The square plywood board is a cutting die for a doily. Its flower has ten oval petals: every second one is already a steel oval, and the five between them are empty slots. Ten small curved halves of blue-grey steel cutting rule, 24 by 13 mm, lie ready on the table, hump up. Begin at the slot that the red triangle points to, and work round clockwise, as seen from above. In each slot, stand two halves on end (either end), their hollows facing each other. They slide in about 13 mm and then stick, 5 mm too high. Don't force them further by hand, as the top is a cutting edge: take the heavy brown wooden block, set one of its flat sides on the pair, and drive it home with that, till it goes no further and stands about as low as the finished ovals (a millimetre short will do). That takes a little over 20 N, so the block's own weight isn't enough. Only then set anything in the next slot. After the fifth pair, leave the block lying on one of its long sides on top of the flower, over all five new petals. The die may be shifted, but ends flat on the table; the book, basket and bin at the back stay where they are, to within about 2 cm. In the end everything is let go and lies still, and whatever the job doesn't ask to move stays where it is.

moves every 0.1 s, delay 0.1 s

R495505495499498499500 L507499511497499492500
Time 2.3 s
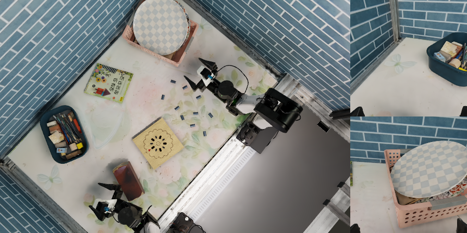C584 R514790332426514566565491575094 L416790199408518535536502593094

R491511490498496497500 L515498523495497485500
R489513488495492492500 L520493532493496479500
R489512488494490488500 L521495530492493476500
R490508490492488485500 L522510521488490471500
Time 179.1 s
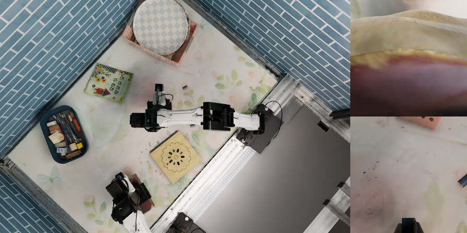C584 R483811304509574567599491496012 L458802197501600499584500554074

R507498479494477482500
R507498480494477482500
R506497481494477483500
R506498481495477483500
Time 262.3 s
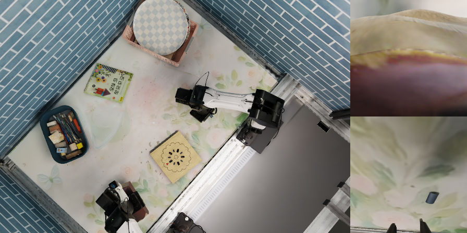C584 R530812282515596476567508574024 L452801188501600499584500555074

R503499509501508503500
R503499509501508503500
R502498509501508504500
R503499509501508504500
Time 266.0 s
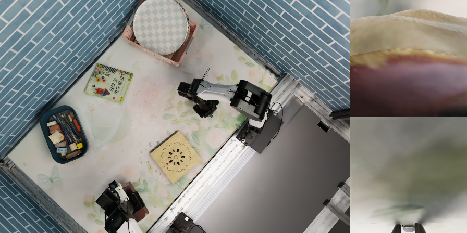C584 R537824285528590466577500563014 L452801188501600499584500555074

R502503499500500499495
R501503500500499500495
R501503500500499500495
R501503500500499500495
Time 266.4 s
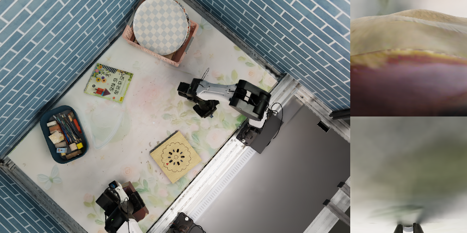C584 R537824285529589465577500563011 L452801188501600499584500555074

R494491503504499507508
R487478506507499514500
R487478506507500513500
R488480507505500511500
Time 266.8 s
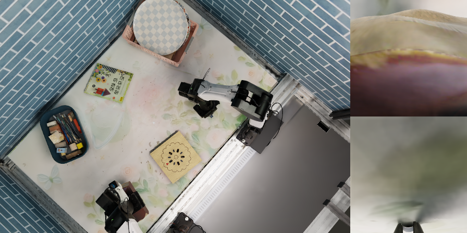C584 R537822285525591467577502563012 L452801188501600499584500555074

R492488505503500506500
R495492503502500503500
R495492503502499503500
R495492503502499503500
R495492503502500503500
R495493503502500503500
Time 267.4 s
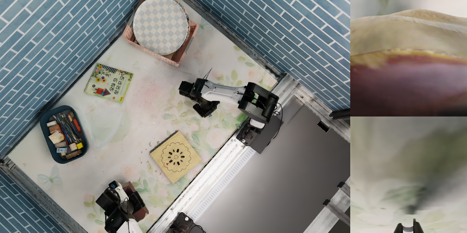C584 R535820286521593469577504563012 L452801188501600499584500555074

R497494502
R499496501
hold
hold
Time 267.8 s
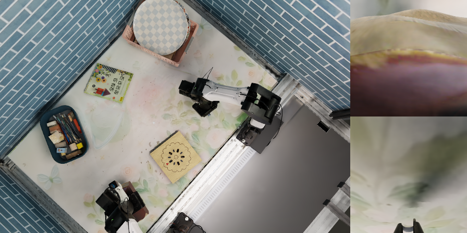C584 R534818286518594470577506563012 L452801188501600499584500555074

hold
hold
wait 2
R500494500504499507500
R499487501508497514500
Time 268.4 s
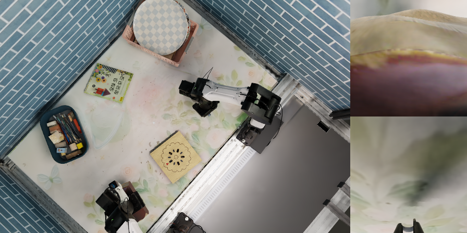C584 R534818286518594470577506563012 L452801188501600499584500555074

R499482501511496520500
R497483501512495523500
R495487502512495523500
R495490502513495522500
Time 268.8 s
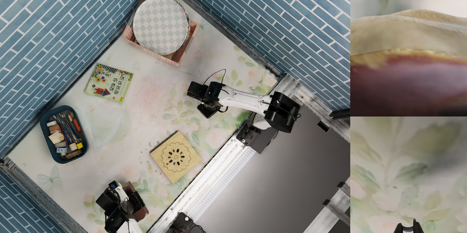C584 R534810286499598480574514566012 L452801188501600499584500555074

R493490503513494523500
R491489503514494524500
R489489503514493524500
R488488501514493524500
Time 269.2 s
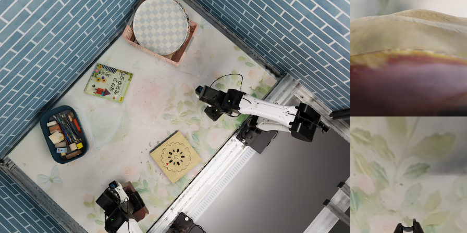C584 R535805286477597492567522571012 L452801188501600499584500555074

R485488500513492524500
R484487498513492524500
R482488495513490524500
R481488493513489525500
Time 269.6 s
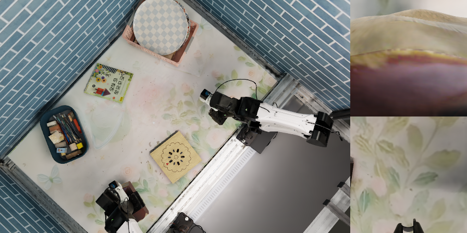C584 R534801284456590501556527578012 L452801188501600499584500555074

R479489490513488525500
R477488487512487525500
R474489483512485524500
R472490481511484524500
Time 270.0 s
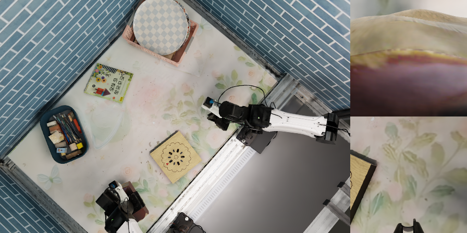C584 R532798278437578502539529588012 L452801188501600499584500555074

R471491476510483523500
R470490473510483524500
R467487468509482524500
R465485465509481524500
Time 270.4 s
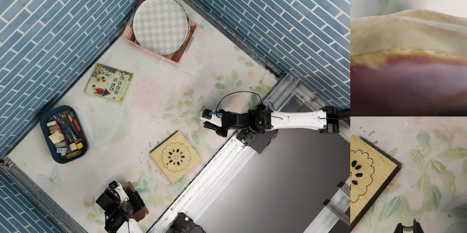C584 R528800269426567494516526595012 L452801188501600499584500555074

R470483476506487520500
R470483474506488519500
R470483470505488519500
R471485467505487518500
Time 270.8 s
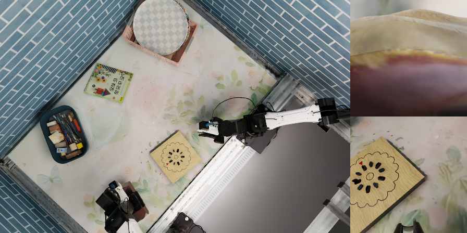C584 R522799260421559485497520598012 L452801188501600499584500555074

R471486464505488517500
R469482463504488519500
R468480459503488520500
R473477471501492519500
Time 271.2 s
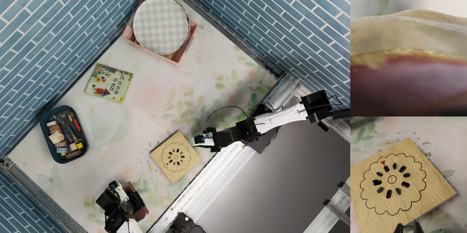C584 R517802248421557476480513597012 L452801188501600499584500555074

R472476470500493519500
R468474466500493521500
R468480460501492519500
R472479468499494517500
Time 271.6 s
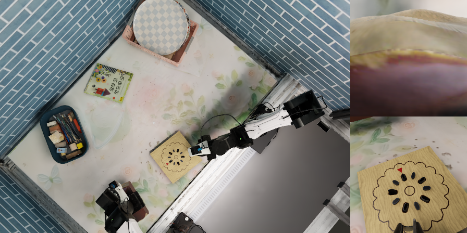C584 R512804239421554471470507595012 L452801188501600499584500555074

R478481479498497514500
R480484486498499512500
R485494488499499507500
R488500490500499505500
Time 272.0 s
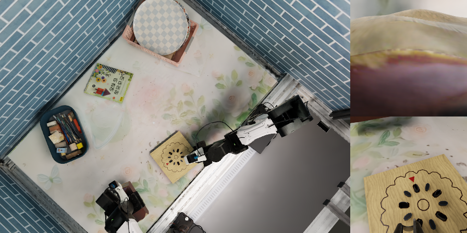C584 R508806233420552469465503594012 L452801188501600499584500555074

R489497491499499505500
R489495491499499505500
R489493492499499505500
R490494492499499505500
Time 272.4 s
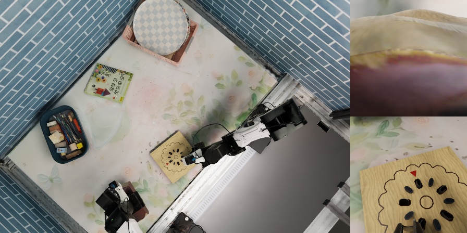C584 R507810232422555470465502594012 L452801188501600499584500555074

R491496492499499505500
R492499492499499504500
R492495493499499505500
R491490493498499506500
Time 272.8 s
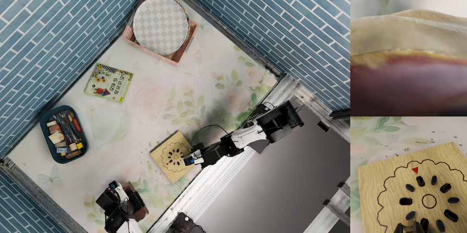C584 R507813231424558470464501593012 L452801188501600499584500555074

R491487493497499507500
R491488494497499507500
R492488494497499507500
R492488494497499507500
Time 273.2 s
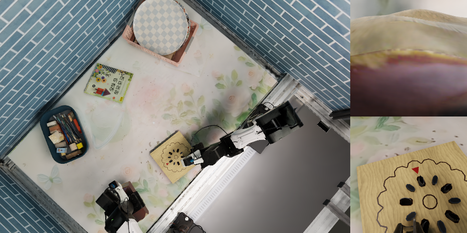C584 R507813231424558470464501593012 L452801188501600499584500555074

R493489495497499506500
R494492496498500505500
R496494497498500503500
R498496498
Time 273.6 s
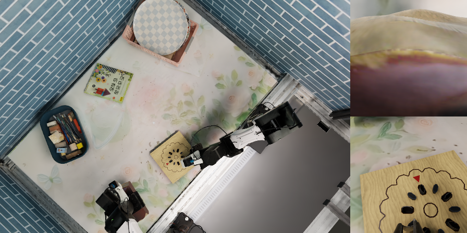C584 R505811230422554469464501593012 L452801188501600499584500555074

R499498499
hold
hold
hold
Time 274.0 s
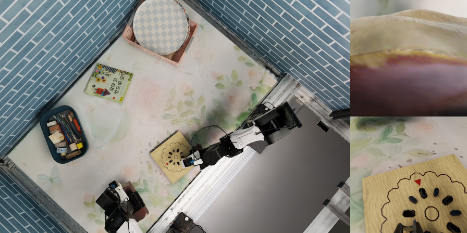C584 R505810230421553468463502593012 L452801188501600499584500555074

hold
R496504499501501499500
R492507498
R491509498502501498500
R494507500
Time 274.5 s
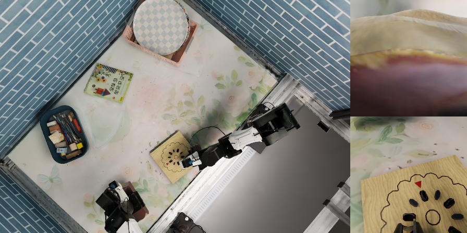C584 R504811229422554469464501593012 L452801188501600499584500555074

R496504501501501499500
R497505502501501498500
R496506501
R496506501
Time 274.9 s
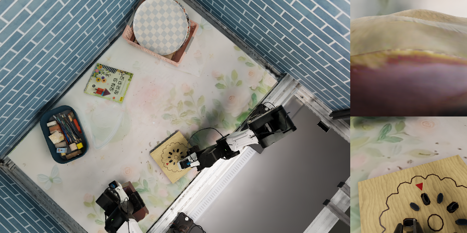C584 R502812228422554469464501593012 L452801188501600499584500555074

R497506501
R497505502
R497504502
R496505501
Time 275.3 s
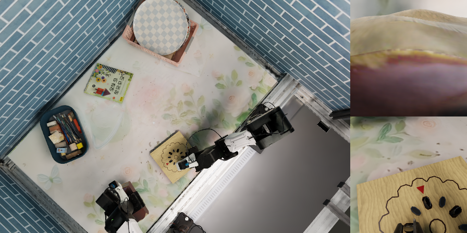C584 R501813227422555469464501593012 L452801188501600499584500555074

R498505501
R499504502
R499502502
R499501502
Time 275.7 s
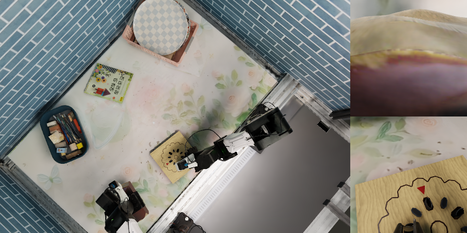C584 R500813227423556470464501593012 L452801188501600499584500555074

R499501502
R499501502
R499501502
R499501502
R499501502
R499501502
R500501501
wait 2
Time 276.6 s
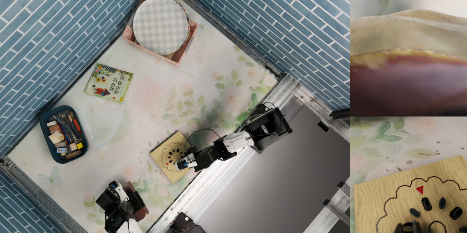C584 R500814228423556470464501593012 L452801188501600499584500555074

hold
R500501501
R499501501
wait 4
R500501500500501500500
R500504500500501499500
R500505500
R501506500501501499500
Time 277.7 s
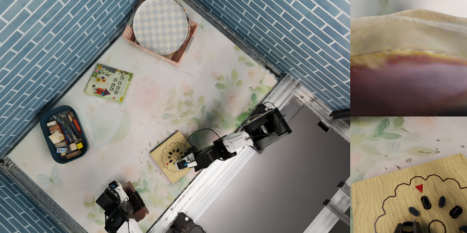C584 R500815228423557470464501593012 L452801188501600499584500555074

R500502500
hold
hold
hold
R500499500500501500514
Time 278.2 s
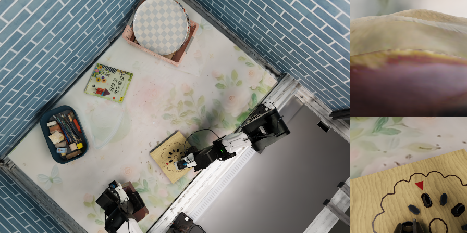C584 R500816228424558471464500593012 L452801188501600499584500555074

R500499500500501500512
R500499500500500500507
hold
R502501500
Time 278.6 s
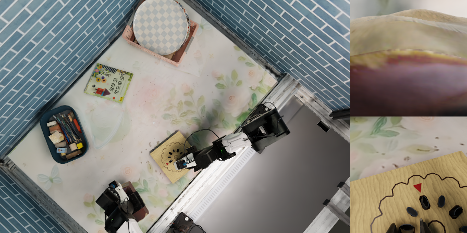C584 R500816228423558472465500594024 L452801188501600499584500555074

R502501499
R506497501499499500500
R509494502499499501500
R513488504498499503500
R515484505497499504500
R511487504498499503500
R507492501
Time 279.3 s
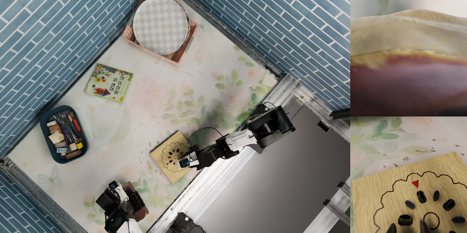C584 R502812230422555471465500594024 L452801188501600499584500555074

R505499500
R505502500
R505502500
R505502500
R505501500
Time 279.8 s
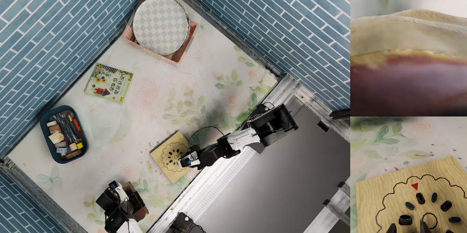C584 R503811230421554470465500594024 L452801188501600499584500555074

R504501500
R502499500
hold
hold
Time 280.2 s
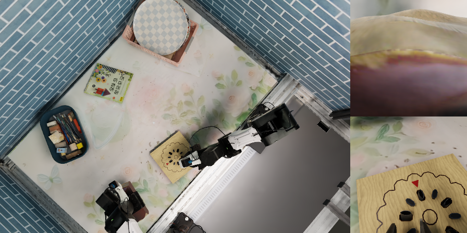C584 R503811230421554470465500594024 L452801188501600499584500555074

hold
hold
R503500510500502500500 L512500510501499501490
R506498521500503500500 L523500520502499501490
R505498520500503501500 L523500519
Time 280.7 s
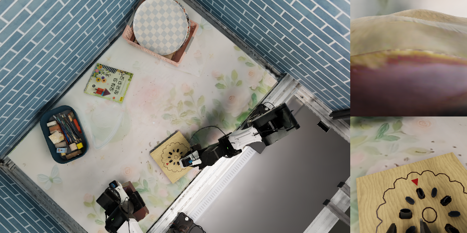C584 R505811231421554470465501594024 L453802190500600499584500554074

R503497522504498499500 L527499521504496500490
R503499522508492498500 L527498521504494500490
R505500525510488496500 L530498525504493502490
R509502526511484495500 L534498529505494501490
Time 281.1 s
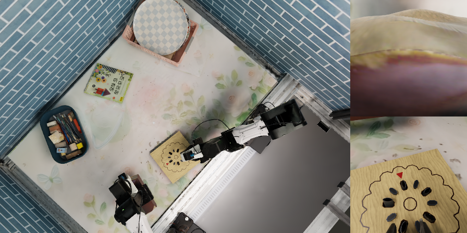C584 R505809239421555471465498593024 L462802197501600500585499553074

R513505525511481492500 L535498530506492501490
R515506525510479491500 L533498529506491501490
R515504526506477491500 L533498530506491501490
R514500526502476491500 L533498531506491501490
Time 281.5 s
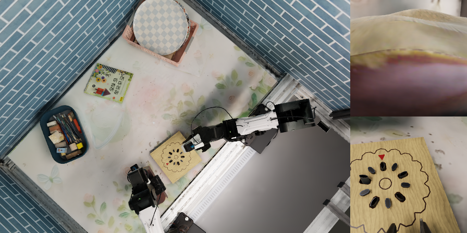C584 R508809250428562468454492588024 L474802206500600502585499553074

R515498527499476491500 L531498533506491501490
R518496524496481494500 L530498536506491501490
R519498523493487495500 L529497539507491501490
R521501522492492496500 L529496542508492501490
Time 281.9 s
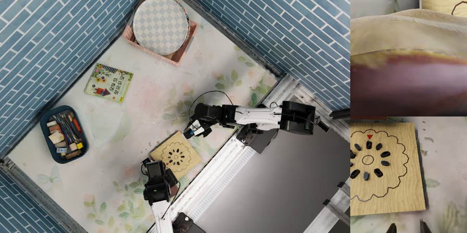C584 R510808263436566460443494582024 L486803213500600503584498555074

R514499512493494497500 L529495543509492501490
R507497502495494499500 L529495544509492502490
R502496495496494499500 L520495536508493502490
R501497495496495499500 L515494531507493502490
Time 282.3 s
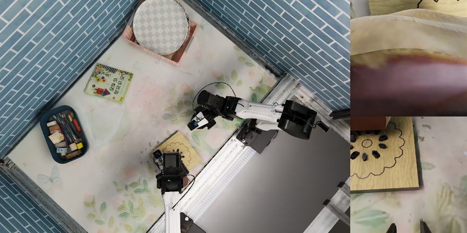C584 R514808268439566456441499581024 L497804222500600507582496557074

R499497496497497499500 L512493528507493502490
R499498497497498500500 L506495522506494503490
R499498498 L502497518505496503490
L499498514504497502490
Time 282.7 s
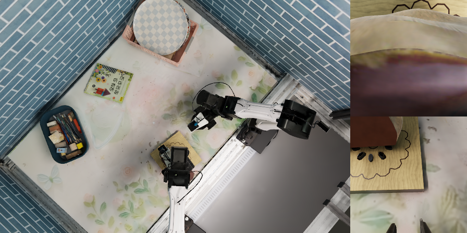C584 R515808267441566453438501579024 L502804227499600508580496560074

L497498513503497502490
L497498513503498502490
L497498513504498502490
L497498513504498502490
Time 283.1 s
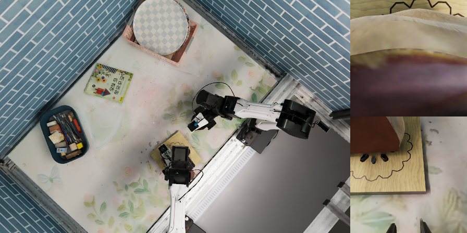C584 R515808267441565452438502578024 L502805227499600507580497561074

L497498512503499502490
L497500512503499502490
L497500512503499502490
L497501512503499502490
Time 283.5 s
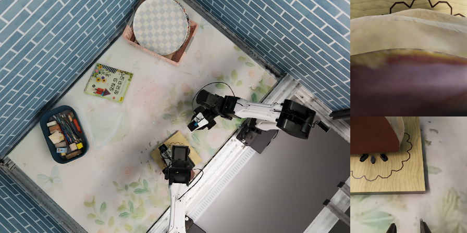C584 R515808267441565452438502578024 L502805227499600506579497561074

L497503512502499502490
L497506510501499502490
L497510509500499503490
L497519502497499503490
